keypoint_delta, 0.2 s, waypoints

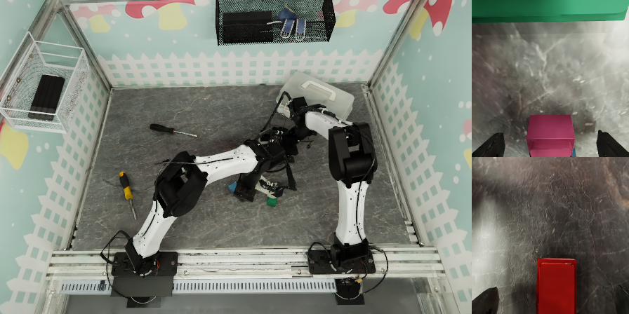R 121 920 553, -56 82 -7, -12 1 99, 92. L 16 926 407, -14 99 3, -30 -1 -95, 73. Camera 948, -2 86 50, 100 2 0

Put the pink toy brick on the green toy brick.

R500500500500500500500500500 L499505499502500505499500496
